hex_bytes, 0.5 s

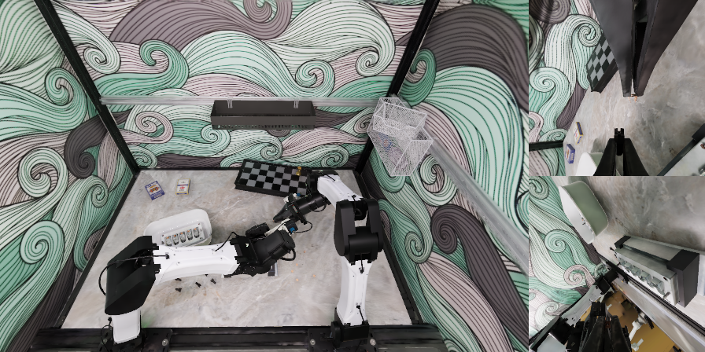R 52 694 460, -86 45 -22, 50 77 -40, 6. L 2 690 423, 3 47 88, 47 77 -43, 7. Camera 854, 1 72 69, 100 -1 0

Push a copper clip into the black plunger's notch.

8098018018078077FDFFF862828832826803800FFF
